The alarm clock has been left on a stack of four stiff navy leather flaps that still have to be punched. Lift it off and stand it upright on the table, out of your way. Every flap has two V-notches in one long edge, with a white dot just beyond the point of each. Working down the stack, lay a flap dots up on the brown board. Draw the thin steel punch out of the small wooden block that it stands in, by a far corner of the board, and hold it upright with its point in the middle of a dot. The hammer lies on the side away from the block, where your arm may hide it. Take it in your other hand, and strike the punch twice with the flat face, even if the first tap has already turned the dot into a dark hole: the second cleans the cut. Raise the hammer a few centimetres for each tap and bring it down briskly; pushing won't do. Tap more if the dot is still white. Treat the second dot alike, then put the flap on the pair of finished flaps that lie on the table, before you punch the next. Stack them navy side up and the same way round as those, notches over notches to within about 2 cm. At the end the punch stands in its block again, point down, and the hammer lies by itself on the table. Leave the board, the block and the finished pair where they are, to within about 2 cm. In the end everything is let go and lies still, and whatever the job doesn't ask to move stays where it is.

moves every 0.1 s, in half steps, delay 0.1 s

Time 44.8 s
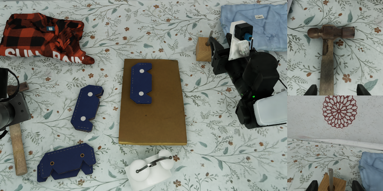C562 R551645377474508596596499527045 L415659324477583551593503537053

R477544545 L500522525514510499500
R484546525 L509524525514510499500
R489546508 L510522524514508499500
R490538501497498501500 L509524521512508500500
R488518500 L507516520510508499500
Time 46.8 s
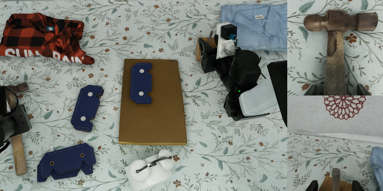C562 R547656384472511595596500529045 L413672325479582554594501534053

hold
hold
L497502501502498501473
L498504503502500501473
L497506501502500501460
L499510502500500500473
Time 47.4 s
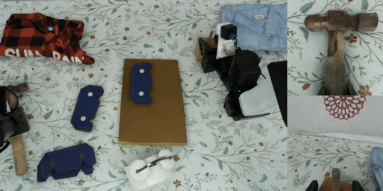C562 R547656384472511595596500529045 L413672325479581554594502534025

L501508503500500500478
L502508501500500500478
R500500500500500500460 L503508502500500500478
R500498500500500500460 L501508503
R500498500500500500476 L501488507504500500490
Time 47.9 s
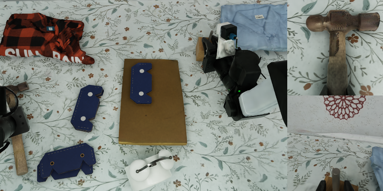C562 R547656384472511595596500528016 L413672325478581554594502534023

R500498500500500500493 L499470513507498499490
R500498500500500500494 L502452508504500500490
R500498500500500500494 L503436502500500500490
R500478500504500500494 L510396519513504510490
R499458502508500502494 L519360540526510519490
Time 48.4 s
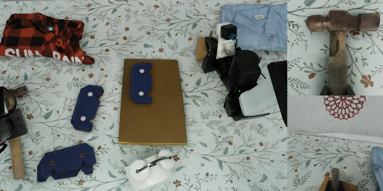C562 R547656384472511595596500528006 L413670321479585549594504534023

R499438502512500502494 L535320561546524537490
R499420502517500503494 L542294569556534552490
R499408502519500504494 L550300567562540557490
R498408499520500504494 L554314564563542560490
R499414497519500504494 L556336563570542560490
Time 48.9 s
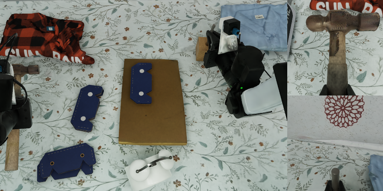C562 R547648384472506596596500529006 L424647325478571567597520510023

R499420497519500504494 L561340568578544557490
R492422489517500503494 L563354572583544556490
R487420482517502503494 L562366569584542554490
R468432464514504503494 L568366563586544550490
R451452448510508503494 L574360557587546546490
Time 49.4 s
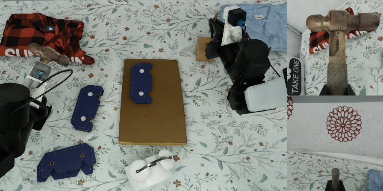C562 R545636383471497596596498529006 L436639330487546588581557482023

R424474428503504502494 L581356552587550541490
R408480419502500501494 L589350545589556538490
R406488413502492501494 L595352539587562537490
R412494416501486498494 L597354531587566537490
R415526418493474496494 L598348529588568535490
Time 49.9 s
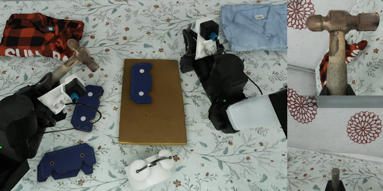C562 R524633368465497593594499535006 L448637336510525596546585473023

R409552417488462493494 L597342527589568534490
R405556415488454493494 L593346522588568535490
R400552412488450493494 L594344520588568535490
R405554415488454493494 L583338528587560528490
R410560420488458493494 L571338533585552524490
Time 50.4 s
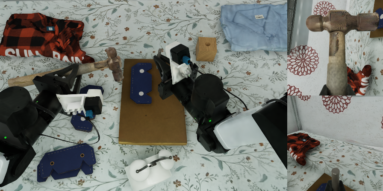C562 R506641353443505582582498557007 L462634341544514589508598481023

R442562445490472494494 L563356526574540511490
R471560466495482497494 L559378517565530502490
R494548485496492500494 L558408512552520492490
R503540490 L552428513543512489490
R504522493 L545432509537510486490
